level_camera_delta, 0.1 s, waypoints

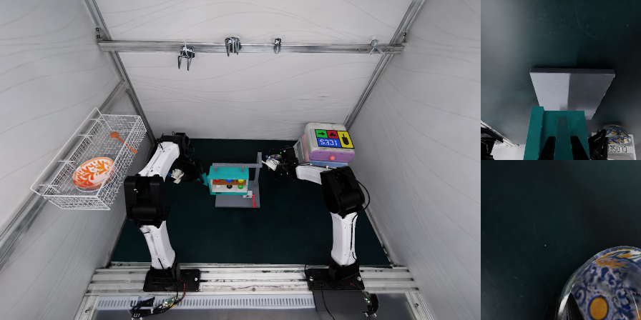R 175 828 631, -38 74 55, 53 -31 79, 9. L -164 721 487, 42 91 -2, 0 2 100, 10. Camera 865, 1 76 64, 100 -1 0

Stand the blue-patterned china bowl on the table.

R500501500501501500517 L500500501500499500490
